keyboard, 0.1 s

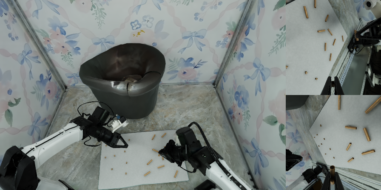R 56 738 286, -65 70 28, 60 71 -37, 6. L -116 722 320, 76 63 -16, 49 -71 -51, 6. Camera 876, -3 75 66, 100 4 0

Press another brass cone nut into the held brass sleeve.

R> a8 r7 s2 i2 q2 j3 x6 L> r8 w2 k1 q1 l4 x4
